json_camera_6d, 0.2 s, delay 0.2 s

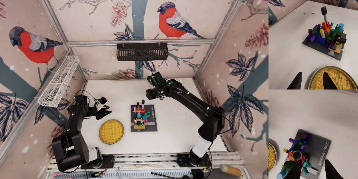R 110 39 811, -26 21 94, 93 -22 31, 37. L -174 140 795, 77 3 64, 46 67 -58, 36. Camera 883, -1 -64 -77
{"right": {"position": [0.110, 0.039, 0.811], "rotation": [-0.270, -0.952, 0.142, 0.927, -0.217, 0.307], "gripper": 0.037}, "left": {"position": [-0.174, 0.140, 0.795], "rotation": [0.448, -0.739, -0.503, 0.458, 0.673, -0.580], "gripper": 0.036}}

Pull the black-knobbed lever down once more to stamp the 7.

{"right": {"position": [0.084, 0.057, 0.808], "rotation": [-0.091, -0.953, 0.288, 0.994, -0.069, 0.084], "gripper": 0.036}, "left": {"position": [-0.174, 0.140, 0.795], "rotation": [0.448, -0.739, -0.503, 0.458, 0.673, -0.580], "gripper": 0.036}}
